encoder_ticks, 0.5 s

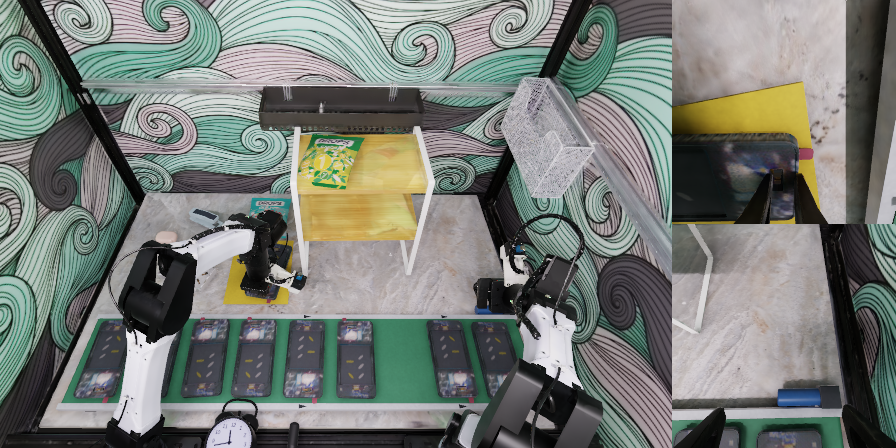R joints -32 75 46 -24 -22 -25, 314 -432 142, 69 1 -72, 0 -100 -1, 89. L joints -25 127 97 -61 0 75, 371 122 27, -3 1 -100, -98 19 3, 16. Camera -130 -60 887, 65 -1 -76, 0 -100 1
1679,2897,2572,1776,1798,1764,89,1766,3498,3149,1349,2053,2903,16

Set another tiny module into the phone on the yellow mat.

1679,2897,2572,1776,1798,1764,89,1778,3472,3188,1306,2071,2913,27
